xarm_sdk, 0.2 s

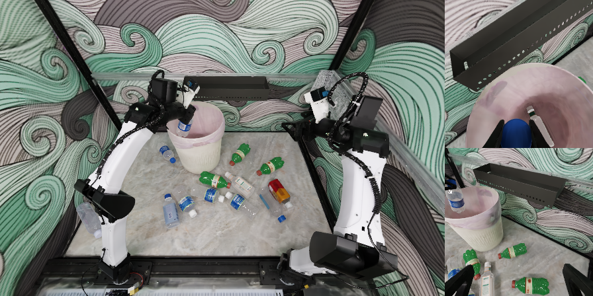R 392 -308 418, 77 53 -35, 57 -82 0, 94. L 511 65 379, 82 -31 -49, -50 -81 -32, 29. Camera -59 -63 801, 65 0 -76, 0 -100 0
right.set_servo_cartesian([392.2, -308.2, 417.9, -179.5, -69.6, 34.2])
right.set_gripper_position(850)
left.set_servo_cartesian([510.5, 64.5, 379.2, -146.7, -54.3, -59.7])
left.set_gripper_position(261)

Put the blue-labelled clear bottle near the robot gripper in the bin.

right.set_servo_cartesian([392.3, -308.1, 417.8, -179.5, -69.6, 34.2])
left.set_servo_cartesian([539.7, 61.6, 356.4, -152.7, -56.9, -51.0])
left.set_gripper_position(224)
